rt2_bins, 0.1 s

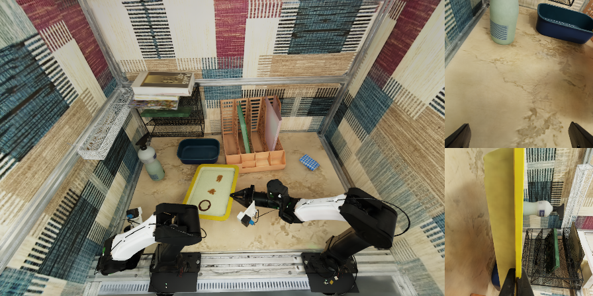R 214 69 160, 25 95 -19, 13 16 98, 4. L 127 409 119, 88 1 -48, 11 -98 19, 92. Camera -160 91 882, 66 3 -75, 1 -100 -3

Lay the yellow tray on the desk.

0 128 133 126 127 124 132 255 128 128 128 128 128 128 0
